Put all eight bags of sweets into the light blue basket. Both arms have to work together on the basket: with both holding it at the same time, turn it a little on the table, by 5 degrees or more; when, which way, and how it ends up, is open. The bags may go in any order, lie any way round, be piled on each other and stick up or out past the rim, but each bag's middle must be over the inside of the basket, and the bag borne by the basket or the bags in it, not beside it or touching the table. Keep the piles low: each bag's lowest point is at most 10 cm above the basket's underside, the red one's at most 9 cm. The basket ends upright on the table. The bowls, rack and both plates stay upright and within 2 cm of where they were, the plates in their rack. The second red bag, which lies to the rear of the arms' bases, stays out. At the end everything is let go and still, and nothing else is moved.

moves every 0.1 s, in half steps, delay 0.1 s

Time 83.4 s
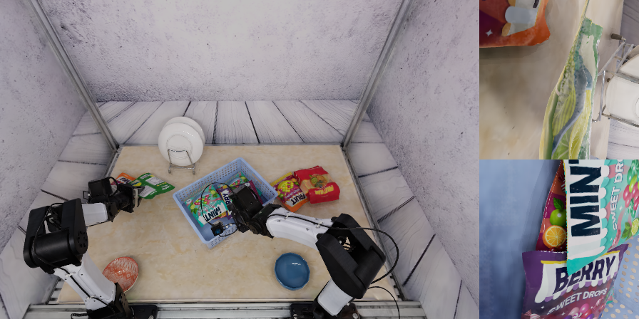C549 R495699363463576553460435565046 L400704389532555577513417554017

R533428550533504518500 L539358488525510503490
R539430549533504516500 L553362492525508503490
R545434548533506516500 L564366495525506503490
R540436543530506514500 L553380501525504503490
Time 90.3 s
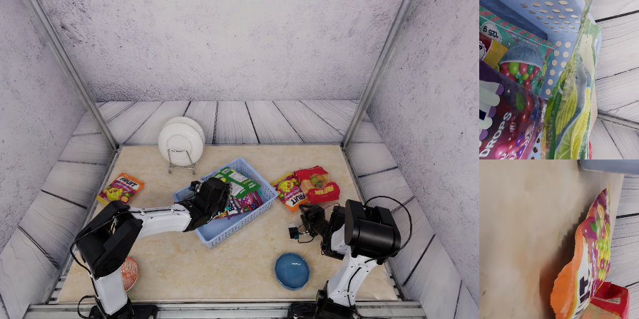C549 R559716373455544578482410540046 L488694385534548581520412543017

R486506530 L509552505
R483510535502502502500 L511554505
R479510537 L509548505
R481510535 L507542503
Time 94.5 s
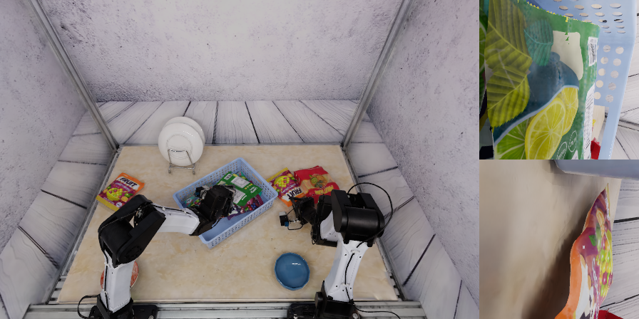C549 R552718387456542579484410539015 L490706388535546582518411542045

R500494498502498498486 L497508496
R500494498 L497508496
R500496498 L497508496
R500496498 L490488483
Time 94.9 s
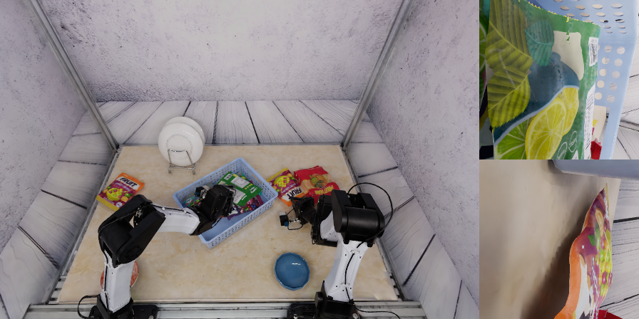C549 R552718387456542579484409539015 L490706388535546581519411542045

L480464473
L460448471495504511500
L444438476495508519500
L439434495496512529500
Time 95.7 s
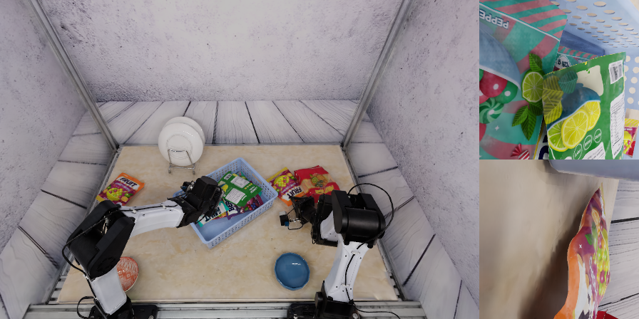C549 R552717387456542579483409538014 L474702382526569568546429554045

L442444531502526542500
L440444531504526542500
L438448531502526542500
L436450533502526544500
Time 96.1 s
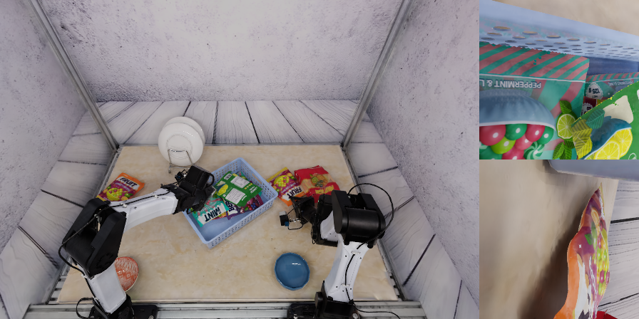C549 R552717387456542579482409538014 L464701384517580558566447553045

L436452535502526544500
L434464536503524546500
L430476534499524549500
R505502491 L426486535499522551500
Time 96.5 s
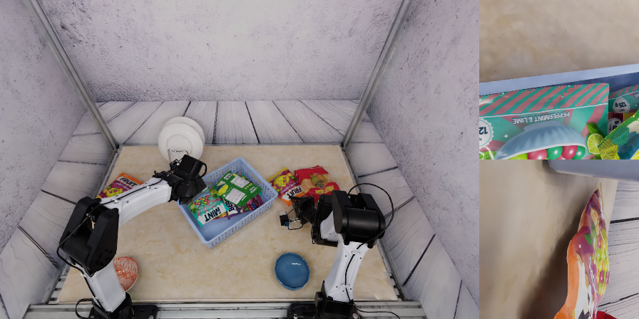C549 R552717387456542579483409538014 L455698385508585551582465546045

R510500482 L422486535499522553500
R514496472 L420482536501522552500
R517494465498502502490 L419478540501522552500
R519498461 L419478542502522554500
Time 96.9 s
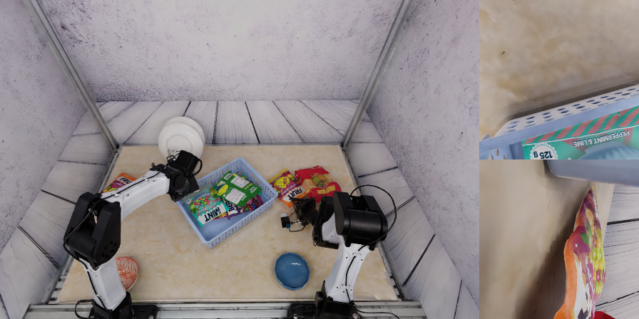C549 R553716383454541579483409537012 L444699386493590543592489537045

R520502459 L417478542502522554500
R522506458494504503490 L417480540502522554500
R524510456492506503491 L417478540502522554500
R524512456491508505491 L417478540502522554500
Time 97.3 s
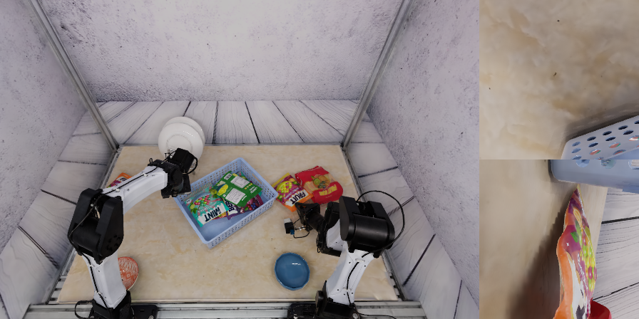C549 R556713377453538579484408535010 L435700387479590539596511525046

R526512456489508506492 L406484538500520559500
R528510458489508506492 L402492534499518561500
R533510459489508508492 L408490533498520559500
R533508461489508508492 L411486531500522559500
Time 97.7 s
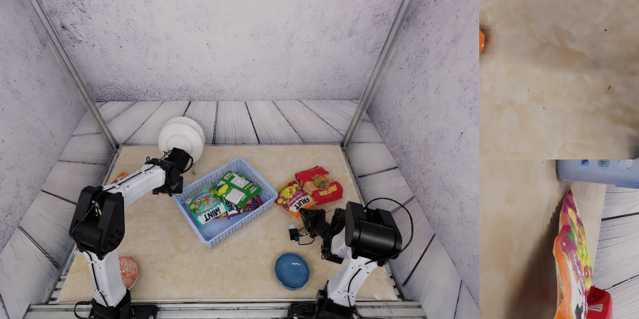C549 R559713370453538579487408536009 L423701389462585536592536512046

R535506463487508508492 L413488529500522559500
R533502465487510508493 L413490531502520558500
R533500465485510508493 L414488533504520556500
R531498465487512510493 L414488535504520556500
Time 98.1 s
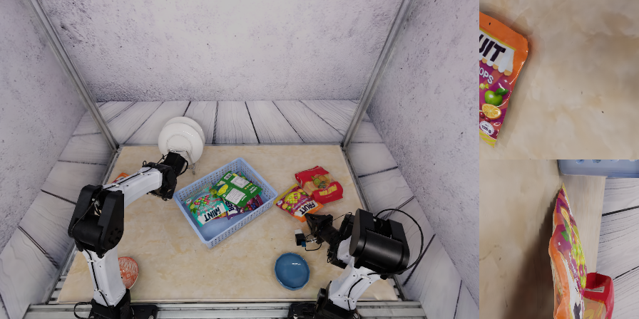C549 R563711364452538579492408539008 L412703387447577535582558496046

R529494464487510510494 L416486532504520558500
R525492462487510510494 L418484532506520558500
R521490465487510510495 L424482533508520555500
R515496476487510508495 L442474535512514543500
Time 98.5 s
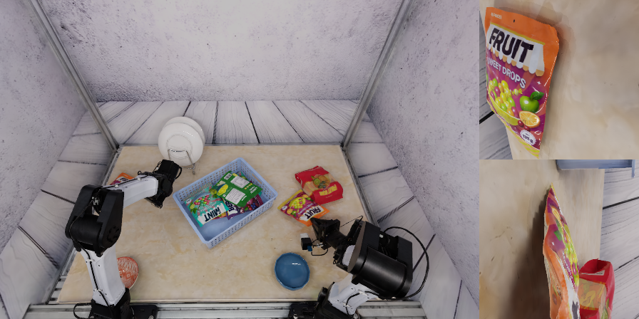C549 R566709358453539579496409542007 L403708386436568535567572482046

R509494480491508507495 L449466538516512538500
R508490485493506507495 L457464537519510534500
R508488485495506507495 L458470528517508532500
R508486489497504505495 L461468526518504528500
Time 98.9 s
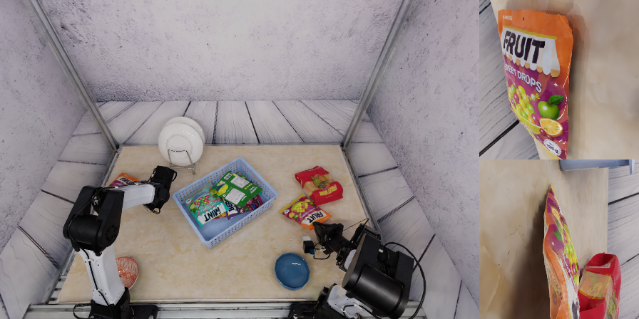C549 R567708354454541579501412547006 L396710386429559539551581471046

R507486493499504504495 L468466529522502525500
R507482495 L472468528522502523500
R508480497501504504495 L473472524521500521500
R508478497 L473476522519500521500
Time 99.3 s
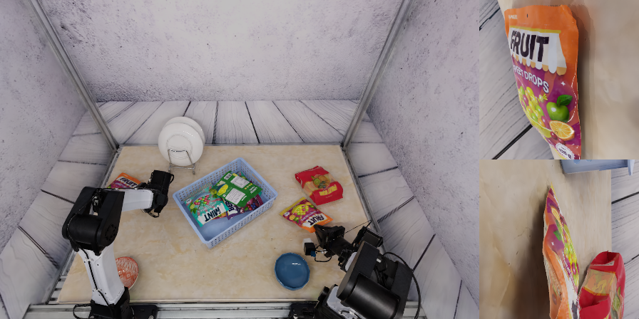C549 R567707351454542578503413549006 L393711386427553542542585468046

R508476497503504504495 L473478520519500520500
R508478503 L477474520519498518500
R509478507506502501495 L481470521522496513500
R510480511508502499495 L485464524523494509500
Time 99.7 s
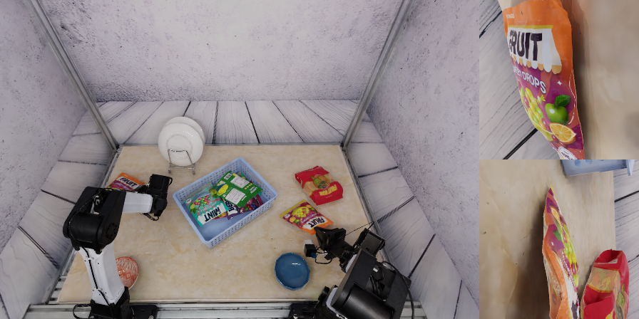C549 R567707349454543578506414551006 L392712386425550544536586465046

R508480513508500499495 L485466520523492507500
R510480513508502497495 L484468518521492507500
R510480515508502497495 L484470518521492505500
R510480513508502497495 L488472518519494505500
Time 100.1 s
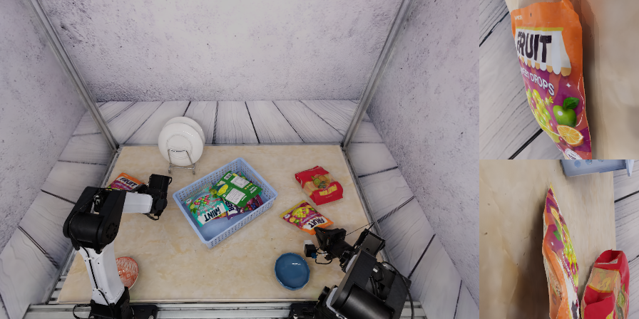C549 R567707349454543578506414551006 L391711386424548544535587467046

R510480515508502497495 L494478515516496502500
R510482515508502497495 L498484514514498500500
R510482513508500497495 L501490510510500499500
R510484513507500495495 L501494506506500499500
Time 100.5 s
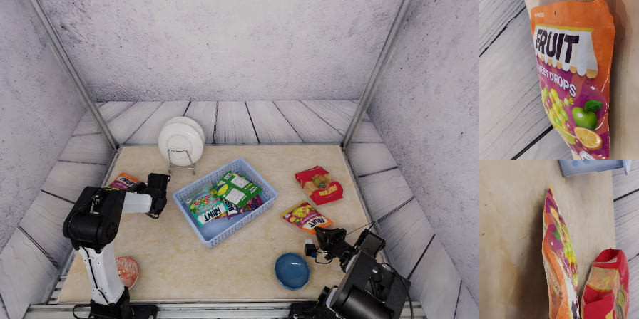C549 R567706349454543578507414551006 L390709388422543546534590473046

R508486511507500495495
R505488507506498497495
R503494504
R500496502
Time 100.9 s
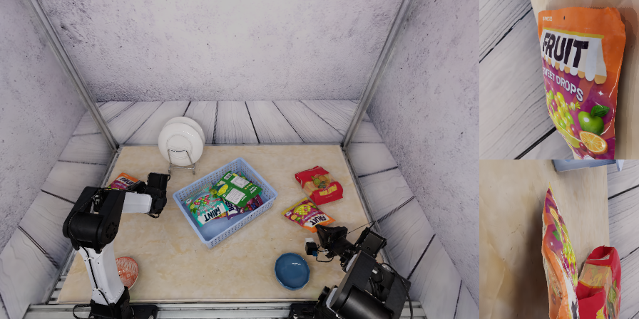C549 R568704351455541579505413549006 L390708389422542547534591475046

hold
hold
hold
hold
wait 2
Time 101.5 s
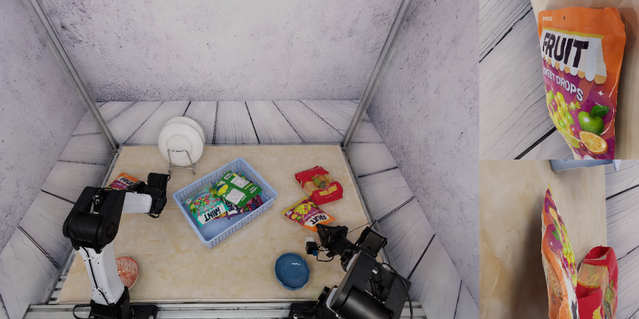C549 R568704351455541579505412548006 L390708389422542547534591475046

hold
hold
hold
R497480496
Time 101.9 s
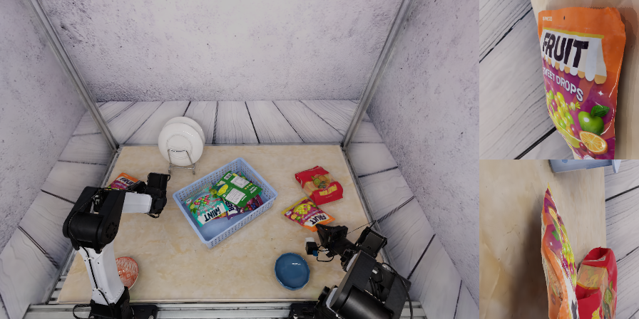C549 R568704351454541579505412548006 L390708389422542547534591475046

R493456495
R483428492
R472414488
R450416479494498503495
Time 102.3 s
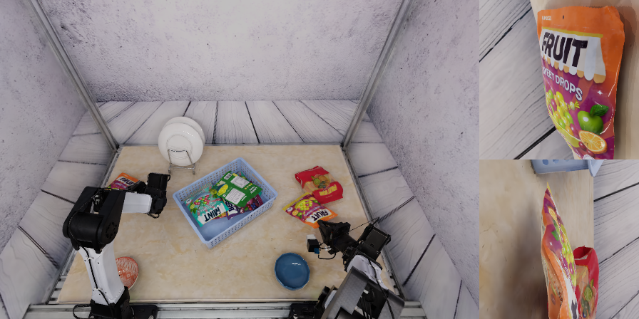C549 R567693351455538581501410543006 L390708388422542546534590475046

R438420475489496506495
R428434478486496504495
R427446482484498502495
R432466490486502500495
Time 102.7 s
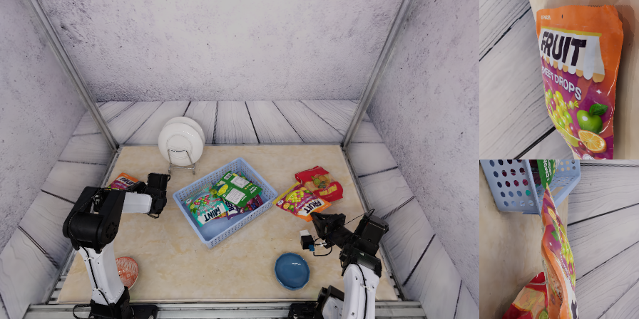C549 R554677348447536577495408540006 L390708388422543546534590475046

R441474498488506500495
R449480509492512497495
R452480517495514495495
R451476525501514494495
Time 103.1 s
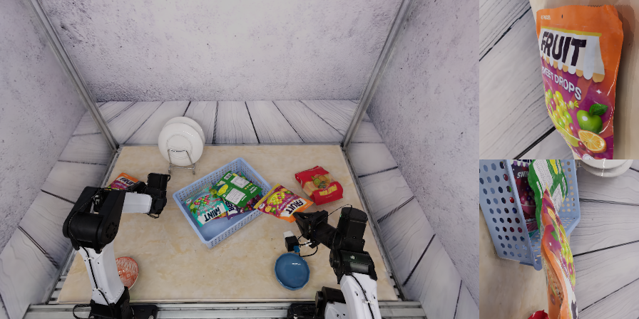C549 R541675345441540570491411544006 L390708388422543546534590475046

R454470533509516493495
R454468543513518494495
R450468548516518496495
R449466552520518497495
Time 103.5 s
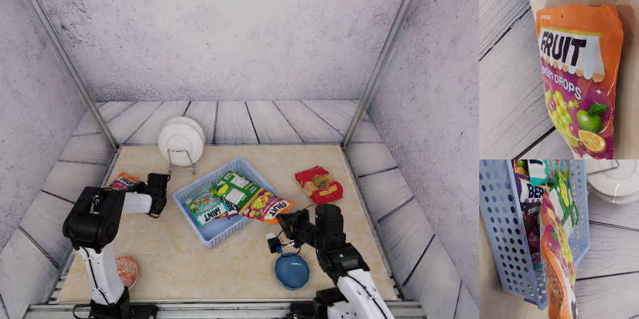C549 R526676345438547563483414547006 L390708388422543546534590475046

R447460554522518499495
R445456556524516501495
R441454557527514502495
R439452557527514504495
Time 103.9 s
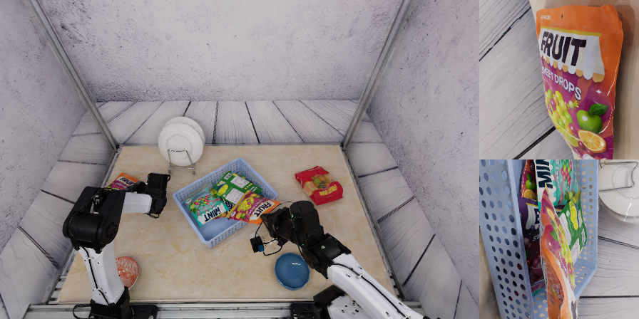C549 R514680347439551560475415547006 L390708388422543546534590475046

R435454556527512506495
R433456556527512508495
R431456554527510508495
R429458553528510510495
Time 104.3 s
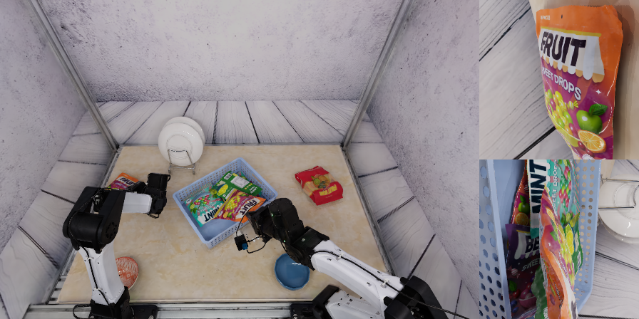C549 R502683350438552559470415544006 L390708388422543546534590475046

R429456553526508510495
R450452548524512513495
R458452544524512513495
R462454542524512513495
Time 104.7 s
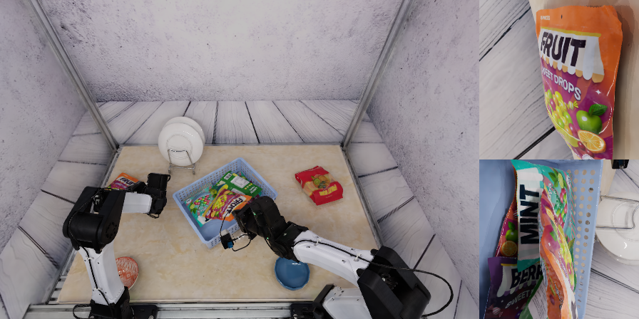C549 R493684353437551558467414540006 L390708388422543546535590475046

R459460538522510511495
R465462535520510511495
R473460534520510511495
R479458533520512511495
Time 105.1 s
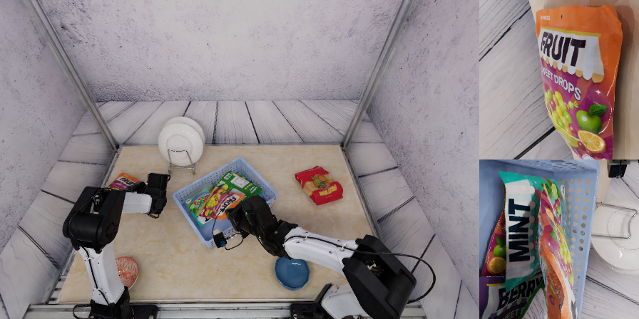C549 R487686354436551558466414538006 L390708388422543546535590475046

R480460531518512512495
R480462531518512510495
R482464529518512510495
R482464531518512510495
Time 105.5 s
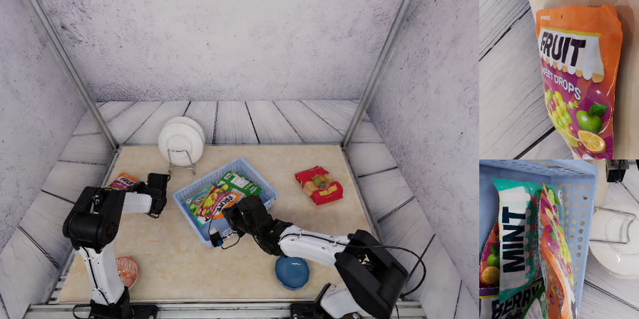C549 R484687355436550558466414537006 L390708388422543546535590475046

R486462528518512512495
R490460528518512512495
R494456525518512512495
R495456525516512512495
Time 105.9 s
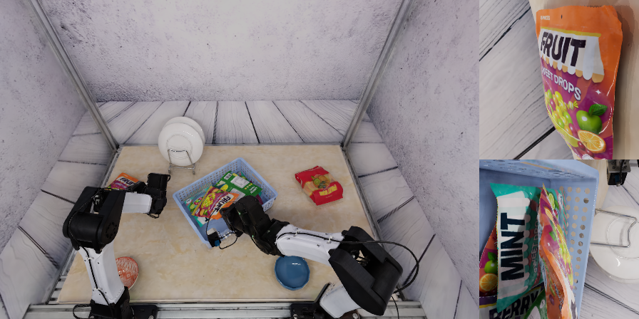C549 R483687356435550558466413537006 L390708388422543546535590475046

R497458525516512510495
R497458525516512510495
R497462523516512510495
R499468518511510508495
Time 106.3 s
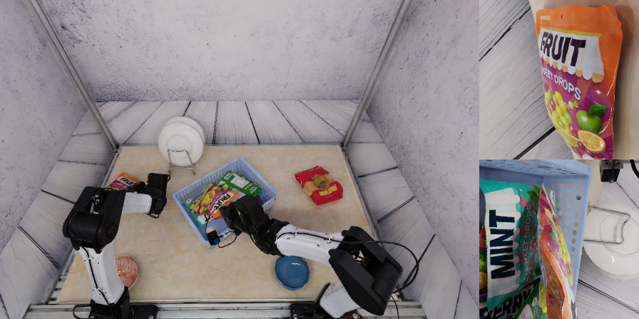C549 R482685357436546561469411534006 L390708388422543546535590475046

R500480512507508505495
R501490506503504504495
hold
hold
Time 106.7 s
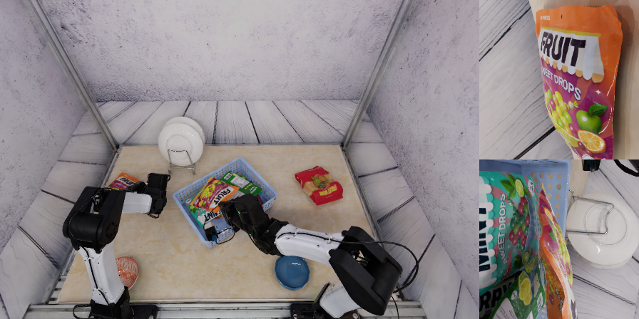C549 R482682359437542565472409531006 L390708388422543546535590475046

R502504498
R502506498
R502506498
R502504498
R502504498
R502504498
R502504498
R502504498
R502504498
R502504498
R502504498
R502504500
R502504498
R502504498
R501510496 L498518500
R501518496 L498536500
R501522494 L496546503
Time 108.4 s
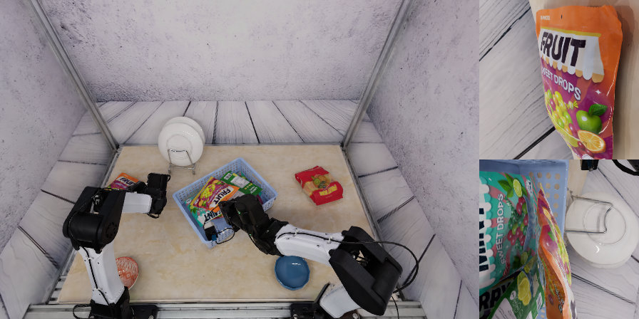C549 R482682359437542565472409532006 L390708388422543546535590475046

R497524494 L494552503
R493522495 L493540505
R491522495502500500495 L491528507
R491522493 L491520509
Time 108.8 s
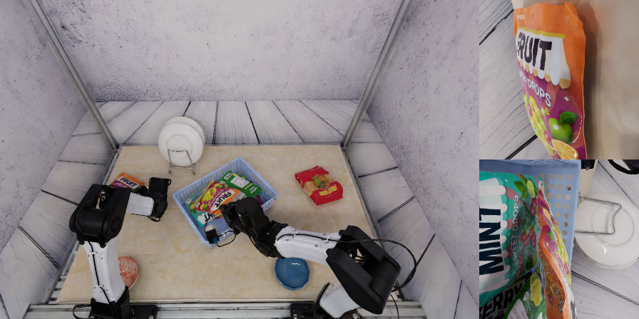C549 R483686358437544564471410533006 L389715388422543546535590474046

R491520495 L491520509
R493520497 L489524508
R496522499 L487524510
R496520499 L480522515
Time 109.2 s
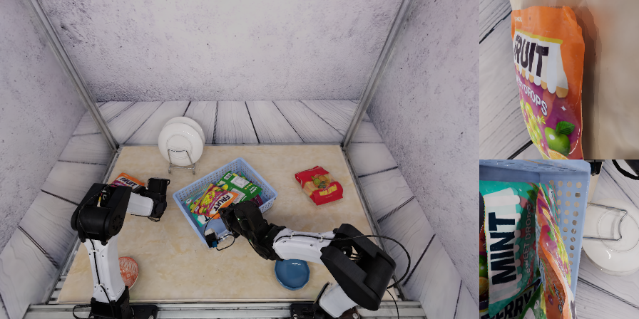C549 R482689357436544563470410533006 L387717389422543546535590475046

R494520499 L473520520
R494516499 L467518525
R496516499 L467518527
R498516498 L471518526
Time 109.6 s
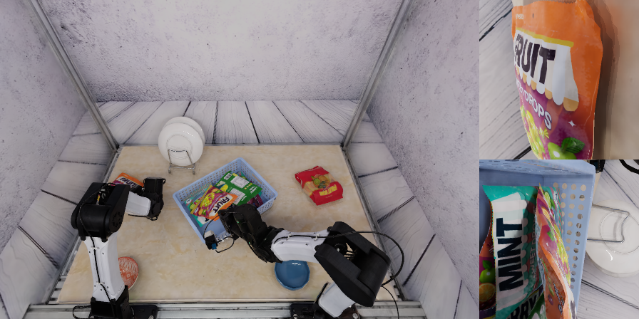C549 R481691356436543564471410532006 L383717391421542546535591477046

R500514498 L481518521496504499500
R500516498 L485518520496504499500
R500516498 L486518518496504499500
R500518498 L484518518
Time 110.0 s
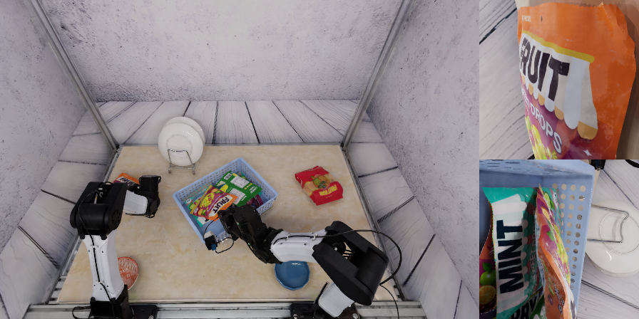C549 R481691356436542564472409531006 L379717394422542546535591477046

R500518498 L484518518
R502520498 L482518519
R502518498 L488518514
R502518498 L493518511
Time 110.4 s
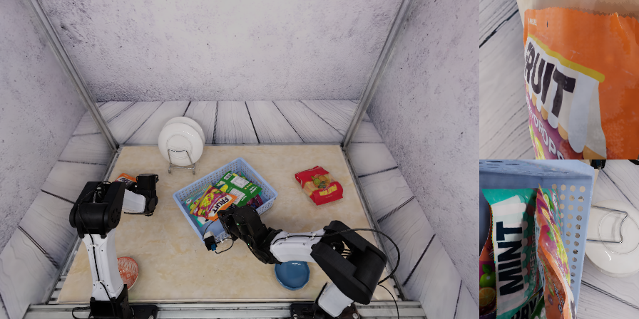C549 R481692356436541564472409531006 L377717395422542546535591477046

R502518498 L497518508
R502518498 L499518508
R502516498 L499518508
R504516497 L499518508
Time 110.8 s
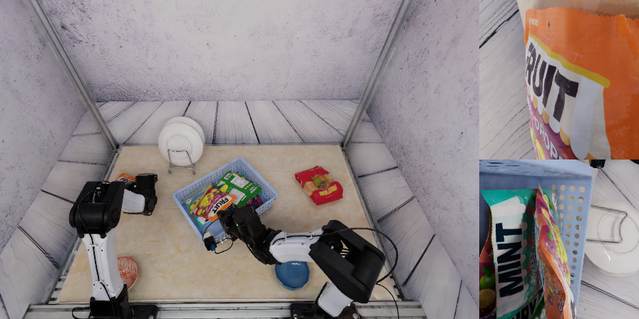C549 R480692356436541565473409531006 L377717395422542546535591477046

R506514497 L499518506
R506514497 L500518500
R504512497 L501518496494502499500
R504512497 L501516494494502499500
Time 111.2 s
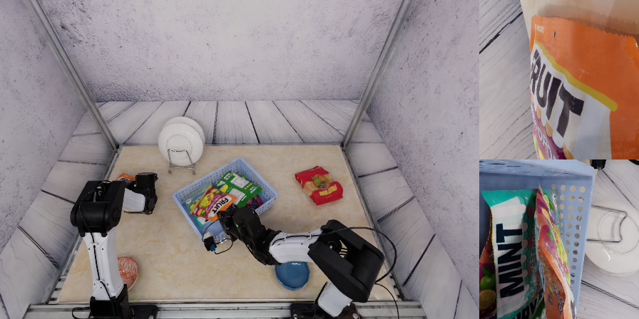C549 R480692356436541565473409530006 L376717397421540547534591478046

R504512497 L501516494492502499500
R504512497 L503518493492502499500
R504510497 L503516493494502499500
R504510497 L501516494494502499500
R504510497 L503516493494502499500
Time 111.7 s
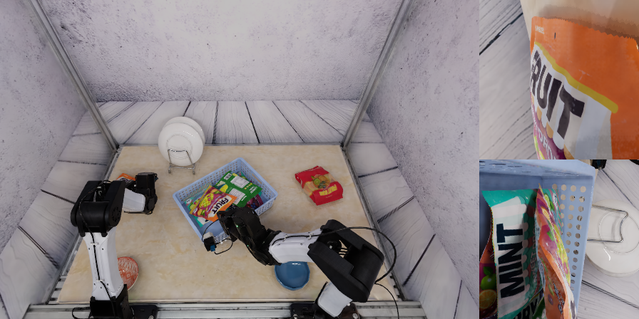C549 R480692356436541565473409530006 L376717397421540547534592478046

R504510497 L501516494493502497500
R504510497 L503516492493502497500
R504510497 L503516492493502497500
R504508499 L503518492493502497500
R504508499 L503516493493502497500
R504508499 L503516492493502497500
R504508499 L503516492493502497500
R504508499 L503516492493500497500
R504506499 L503516492493502497500
R502506500 L503516492493502497500
R502506498 L503516492493500497500
R502506498498500498540 L503516492493502497460
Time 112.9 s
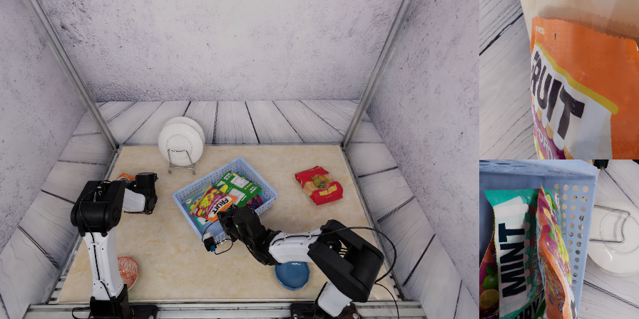C549 R480693356436542565472409531006 L376717397421540547534592478046

R502506498498500498540 L503516492493502497460
R498496500500500502540 L501506494498500500474
R489472508507498509540 L501506494496500499480
R491478505505498505533 L501506494496500499480
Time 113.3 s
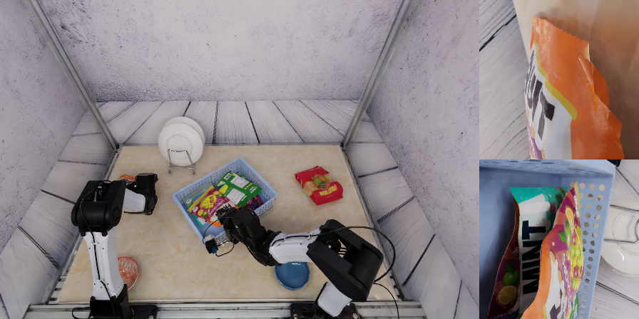C549 R481695355438544565471410533058 L376719397422541547534591477021

R496496499500498500515 L501506494496500499480
R499512494495498497500 L501506494
R499512496495498497500 L501506494
R501512496495498497500 L501506494
R499512496497498496500 L501506494
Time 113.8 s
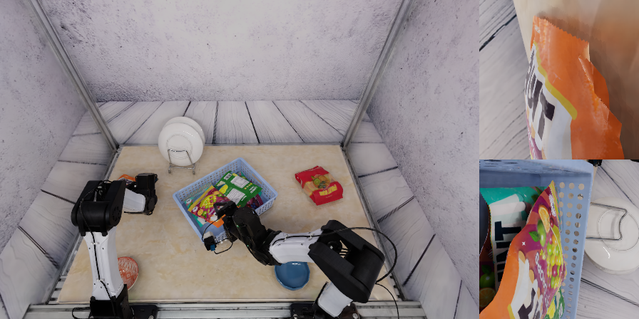C549 R481692356437540566474409531081 L376719397422541547535591477021

R499512494497498494500 L501504494
R512504484497498494500 L501504496
R527494476497498496500 L501504496
R548490469497498496500 L501504496
R560484469 L501504496
R564484479498502498500 L516486488
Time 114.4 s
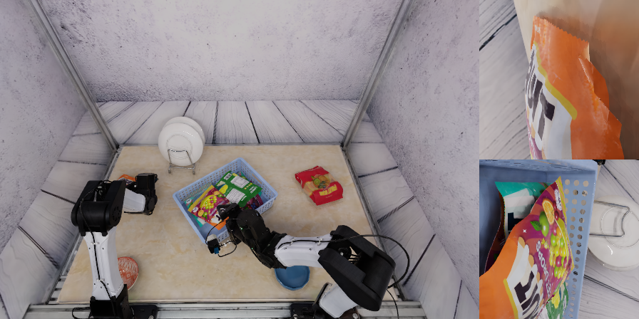C549 R487691353438542566473409532082 L376719397422541547535591477021

R567486488498504498500 L533468477
R558488494500504500500 L548448469
R548478499505502503500 L557428463
R531462506509500509500 L558420469
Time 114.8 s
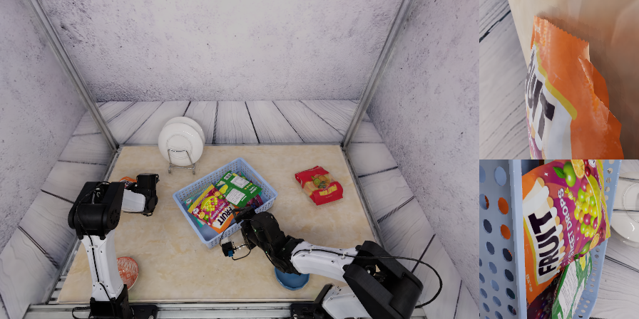C549 R499695351445550567469413540082 L381717392424546545537588471021

R526452510512500510500 L557406476509500505490
R526450510514500512500 L554394480515502506490
R526452510514500512500 L548384485521502507490
R534456513514500510500 L549374493525512506490
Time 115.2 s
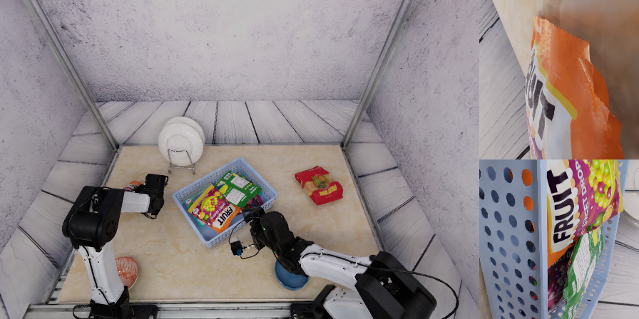C549 R506695352448551569471414542082 L390713387427552545536585461021

R541456516514502510500 L552370499529524506490
R545456520514502510500 L559372502527536504490
R545456518514502510500 L568374508527544502490
R545458518516500510500 L576376519528546500490
